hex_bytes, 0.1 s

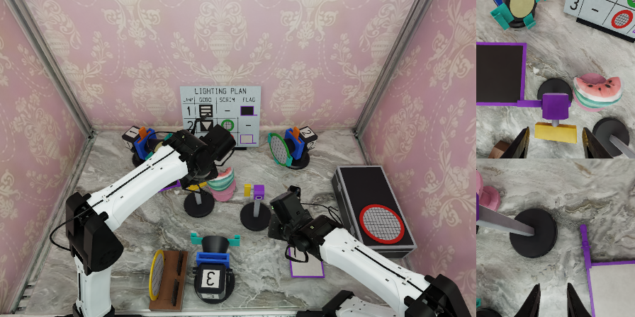R 130 774 377, -13 84 52, 97 22 -11, 26. L -118 670 487, -19 86 47, 92 0 39, 52. Camera 879, 1 77 63, 100 -1 0

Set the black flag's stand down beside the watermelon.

7B382D84D7F47D37D0BB0800800800800800800705
